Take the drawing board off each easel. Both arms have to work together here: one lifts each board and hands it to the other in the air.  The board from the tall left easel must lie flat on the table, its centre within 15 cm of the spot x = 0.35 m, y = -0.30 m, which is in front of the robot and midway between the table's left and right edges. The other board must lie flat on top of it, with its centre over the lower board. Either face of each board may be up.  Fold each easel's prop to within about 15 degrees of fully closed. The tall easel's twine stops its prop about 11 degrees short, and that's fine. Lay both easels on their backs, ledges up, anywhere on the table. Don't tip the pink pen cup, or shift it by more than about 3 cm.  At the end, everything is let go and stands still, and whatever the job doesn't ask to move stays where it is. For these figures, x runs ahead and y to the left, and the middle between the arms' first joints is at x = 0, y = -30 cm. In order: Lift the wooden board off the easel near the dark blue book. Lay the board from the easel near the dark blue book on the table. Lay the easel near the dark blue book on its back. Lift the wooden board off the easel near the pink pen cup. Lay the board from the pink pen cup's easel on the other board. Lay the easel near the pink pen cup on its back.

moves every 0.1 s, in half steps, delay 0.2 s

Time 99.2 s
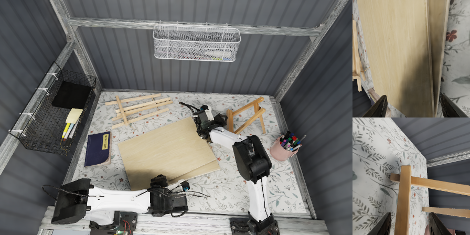C555 R562717394566538565552414497045 L483718309498576565527563427060

R511526485493504488500
R513524487495504488500
R511526487493504490500
R511526487493504490500
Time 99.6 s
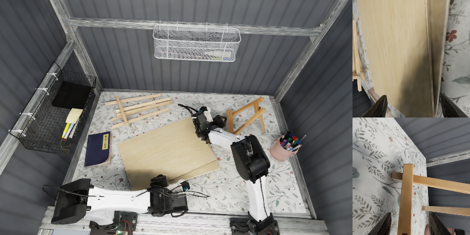C555 R562718393567537565550414497045 L483718309498576565527563427060

R509524489493502490500
R507516492496502494500
R504506496
hold
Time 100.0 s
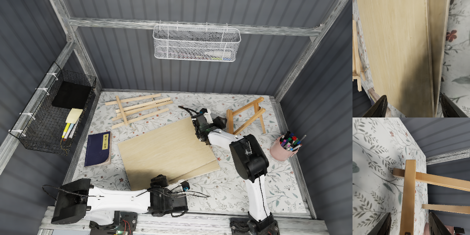C555 R563722392569536563547412499045 L483718309498576565527563427060

hold
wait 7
R519512519506502496500
R536522534509504491500
R540526534509504489500
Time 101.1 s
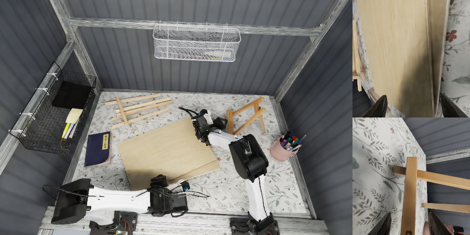C555 R563722392569535563546411498045 L483718309498576565527563427060

R550526533505504490500
R548514531504502494500
R540504532
R527504522
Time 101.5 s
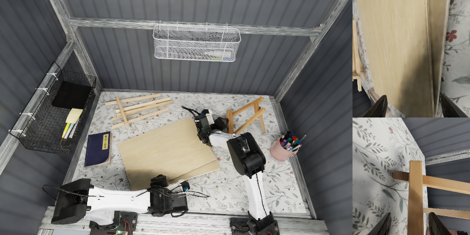C555 R568726397572530563542410495045 L483718309498576565527563427060

R521508519
R517512519
R519514519
R521514521
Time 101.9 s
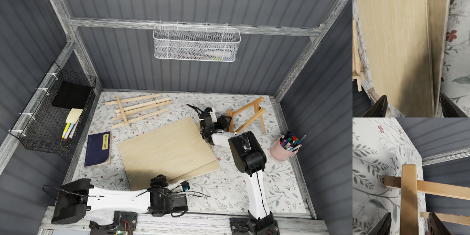C555 R572726400573528563541409493045 L483718309498576565527563427060

R517510519
R515508519
R513506521
R513506521
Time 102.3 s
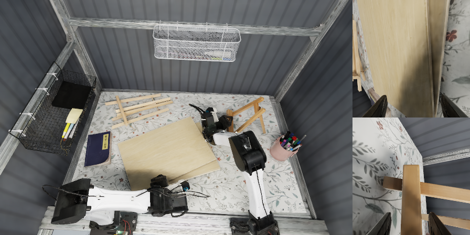C555 R574727401573528562540409494045 L483718309498576565527563427060

R511504517500498504460
R507500516502498504460
R503500514502496504476
R504504508498496502479
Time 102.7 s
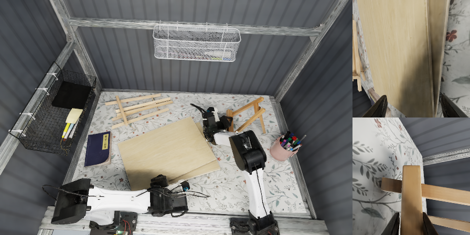C555 R575728402573528562541409493022 L483718309498576565527563427060

R504504508498498502479
R506504508500498502479
R504504508
R504504506
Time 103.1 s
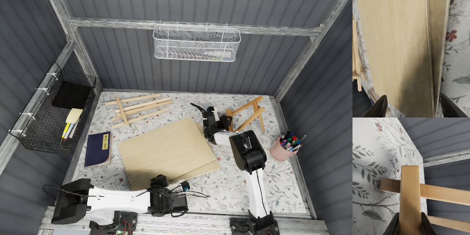C555 R575728403572528563541409494022 L483718309498576565527563427060

R504504504
R502504502
hold
hold
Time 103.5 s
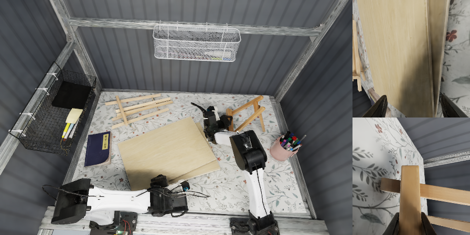C555 R576728403572529564542409494022 L483718309498576565527563427060

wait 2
R502466500
R502430502500500502490
R507410510503496518490
R511392517506494534490
R511376517511492547490
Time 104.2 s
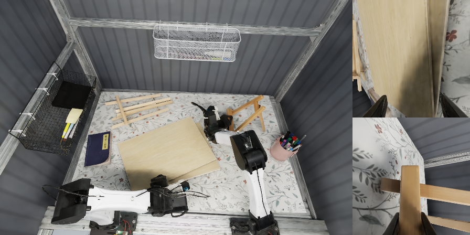C555 R576727404571532563543410497022 L483718309498576565527563427060

R505366518517494555490
R493368508518492559490
R482374501516492559490
R474380494514492559490
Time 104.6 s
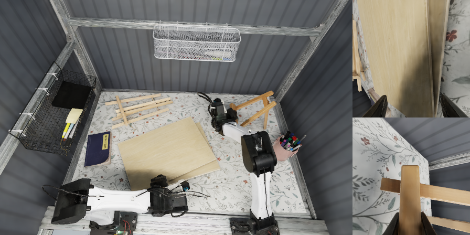C555 R580716408560546565563423496022 L483718309498576565527563427060

R469384488514494559490
R463388482512494561490
R461390478512496563490
R454396477512496563490
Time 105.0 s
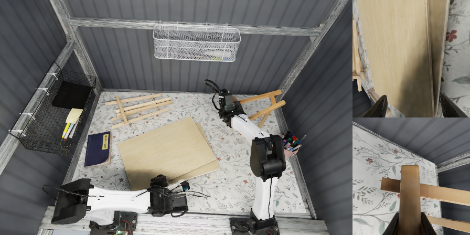C555 R579705408545559567582442495022 L483718309498576565527563427060

R450400475512498565490
R444408471510498566490
R438412472508498568490
R434418470504498568490
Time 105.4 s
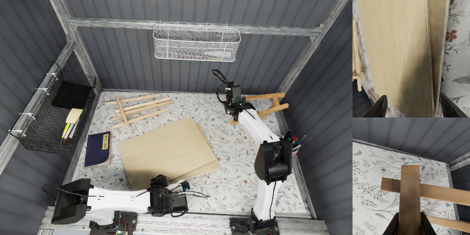C555 R576696407530566569594466492022 L483718309498576565527563427060

R432424468502498570490
R440462468501496556490
R454492471504498540490
R475516478507500520490
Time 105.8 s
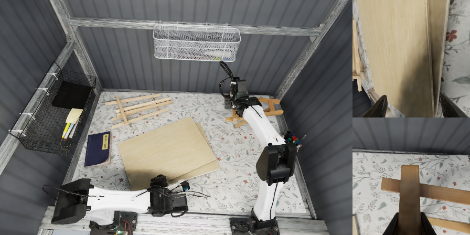C555 R568693405508574567600497492022 L483718309498576565527563427060

R487524485512500507490
R494506498520500501490
R495496510526500498490
R495494516528498496490
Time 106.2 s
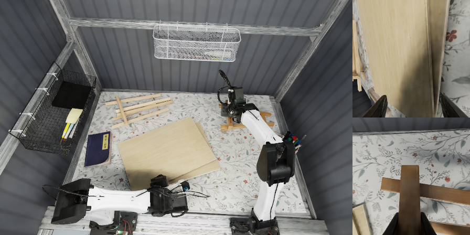C555 R566709400503580560600503491022 L483718309498576565527563427060

R495482518528498494490
R495494518526500492490
R497508520523498491490
R497500518519500491490
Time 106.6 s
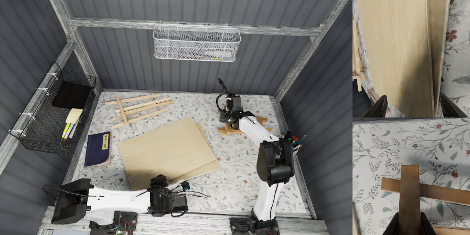C555 R566717400502578562600504491022 L483718309498576565527563427060

R499514516515498489490
R497520514515498489490
R499528512517498489490
R499534512515498489490
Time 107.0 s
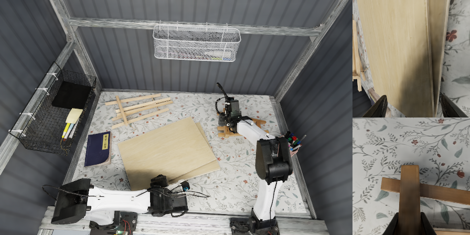C555 R567725401503577564600503491022 L483718309498576565527563427060

R497508514515498491525
R495482516516500493525
R491480509512498495522
R494484500508498496500
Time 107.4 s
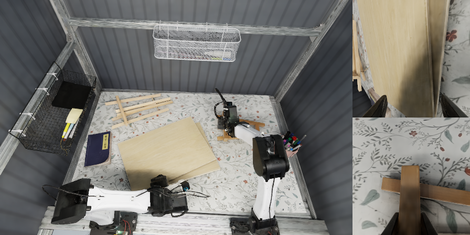C555 R567731402505574567600501491045 L483718309498576565527563427060

R496490496504498494500
R494492492502498494500
R492474474
R490456461
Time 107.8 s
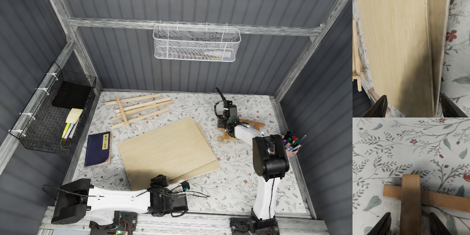C555 R568731403506573568600501491046 L483718309498576565527563427060

R487426453
R489396459506498500500
R492382464506500500500
R494388464
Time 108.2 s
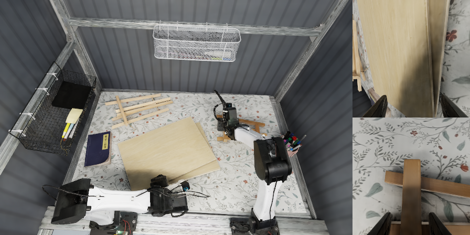C555 R566725397507573568600499492046 L483718309498576565527563427060

R496392470
R497382482
R497402490
R497432488
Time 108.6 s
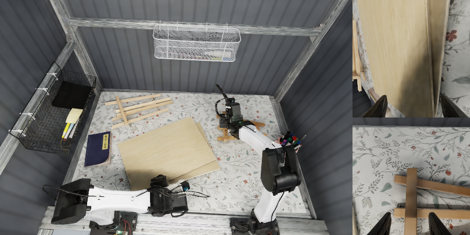C555 R566711394507572569600498492046 L483718309498576565527563427060

R499468482
R497482484
R495476490
R496474492
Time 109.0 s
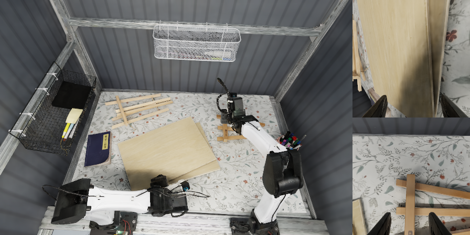C555 R566705394507573568600497492046 L483718309498576565527563427060

R496472496
R498470500506502504500
R498476504506500504500
R498488502
